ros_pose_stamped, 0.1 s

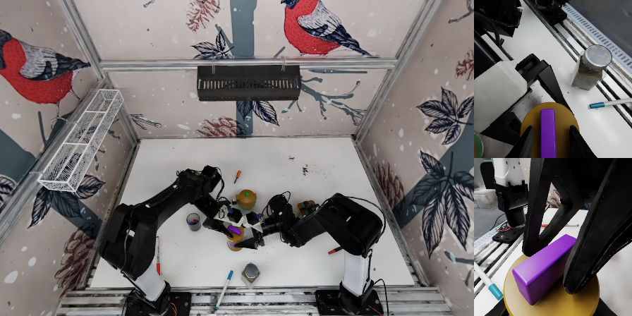R 191 56 82, -22 96 -18, 98 22 -3, 58. L 194 65 134, -38 -64 -67, -85 53 -2, 36. Camera -119 49 883, 64 0 -77, -1 -100 -1
right_pose: {position: {x: 0.1911, y: 0.0556, z: 0.0816}, orientation: {x: -0.487, y: -0.593, z: -0.392, w: 0.508}}
right_gripper: {position: 0.0576}
left_pose: {position: {x: 0.1937, y: 0.0647, z: 0.1339}, orientation: {x: 0.437, y: -0.802, z: 0.206, w: 0.351}}
left_gripper: {position: 0.0356}

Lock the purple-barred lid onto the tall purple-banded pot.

right_pose: {position: {x: 0.1924, y: 0.0556, z: 0.0815}, orientation: {x: -0.482, y: -0.596, z: -0.396, w: 0.506}}
right_gripper: {position: 0.0468}
left_gripper: {position: 0.0385}
